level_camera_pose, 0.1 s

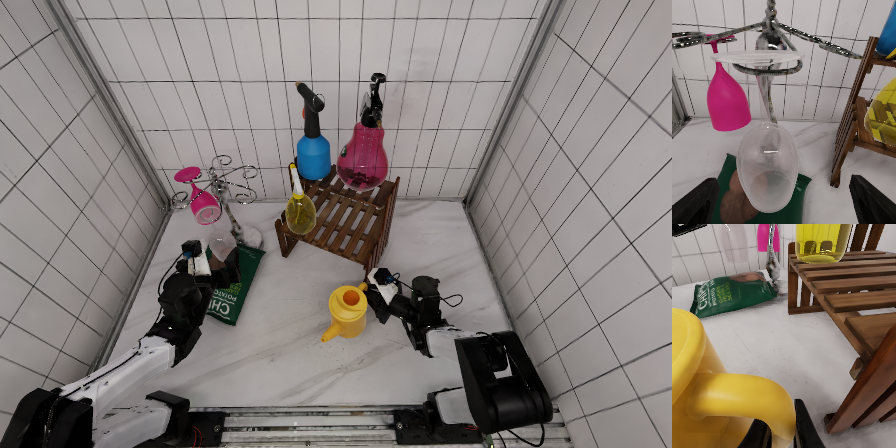R 77 776 427, -79 27 55, 58 1 82, 15. L -305 679 481, 5 11 99, 100 -8 -4, 92. Camera 887, 0 76 65, 100 0 0
R519694357421527555558501582015 L424670370505511599600492496092

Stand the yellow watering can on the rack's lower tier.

R520680364443531576581505558000 L425669370506510599599492494093
